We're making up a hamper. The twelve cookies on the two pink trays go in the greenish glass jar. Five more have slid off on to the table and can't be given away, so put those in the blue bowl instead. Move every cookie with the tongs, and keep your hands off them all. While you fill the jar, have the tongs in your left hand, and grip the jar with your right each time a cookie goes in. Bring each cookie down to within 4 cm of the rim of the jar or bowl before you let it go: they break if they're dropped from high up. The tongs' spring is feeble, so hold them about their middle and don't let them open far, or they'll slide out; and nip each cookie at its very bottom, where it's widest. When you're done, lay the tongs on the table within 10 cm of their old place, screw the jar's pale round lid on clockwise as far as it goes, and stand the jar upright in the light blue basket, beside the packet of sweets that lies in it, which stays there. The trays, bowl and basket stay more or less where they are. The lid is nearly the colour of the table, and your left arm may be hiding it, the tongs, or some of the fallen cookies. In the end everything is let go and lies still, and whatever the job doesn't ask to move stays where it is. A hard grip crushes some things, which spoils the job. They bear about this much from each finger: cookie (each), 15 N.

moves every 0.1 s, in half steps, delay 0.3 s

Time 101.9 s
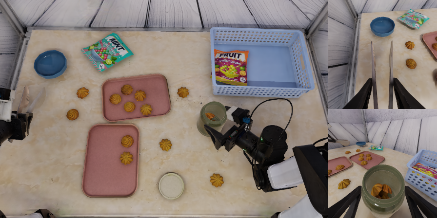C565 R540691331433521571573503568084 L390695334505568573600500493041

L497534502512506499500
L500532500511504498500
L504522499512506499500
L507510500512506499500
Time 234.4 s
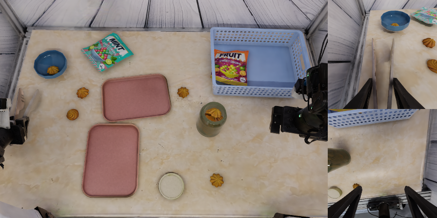C565 R586674317503599515598500481085 L383706336500562579600501499040

L514526485495502496500
L514522485
L514522485
L514522485495502496500
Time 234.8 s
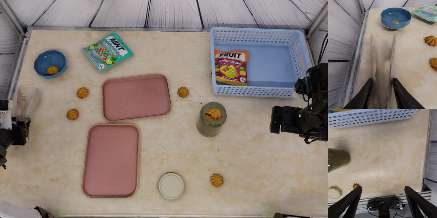C565 R586674317503599515598500481085 L383709336500562579600501499040

L514520485
L514520485
L512514489
L510514490
L507512493
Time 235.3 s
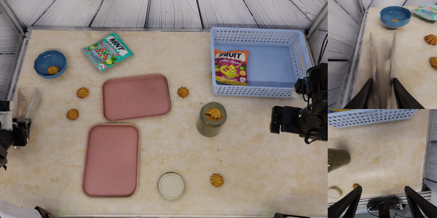C565 R586674317503599515598500481085 L384709335501562579600501498040

L507512493
L505510494
L505508494
L504508495
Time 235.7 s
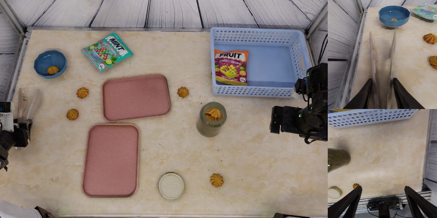C565 R586674317503599515598500481085 L384710335501562579600501498040

L502504496
hold
hold
hold
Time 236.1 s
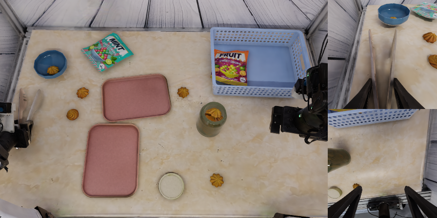C565 R586674317503599515598500481085 L385711334502563578600499498040

hold
hold
L498500501501500502529
L498500501501500502529
L497496502501500502515
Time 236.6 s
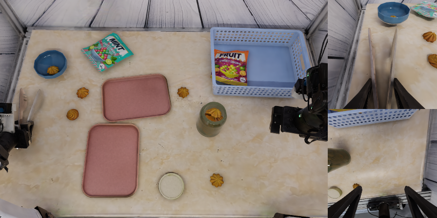C565 R586674317503599515598500481085 L385711334503563577600499498040

L495492506
L493492507
L493492507
L493496512
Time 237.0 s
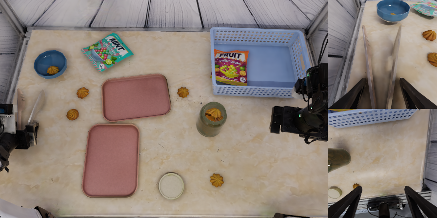C565 R586674317503599515598500481085 L386712333503564577600498498068

L493500515
L494504516
L491504518505498504500
L490502521505498504500
L495502518
L497502514
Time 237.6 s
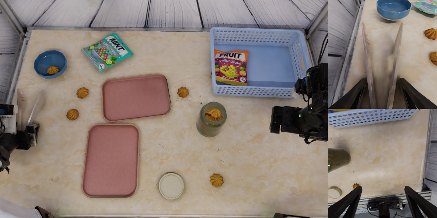C565 R586674317503599515598500481085 L386713333503564576600498498068

L500502507
L500500507
L500502507
L500502507
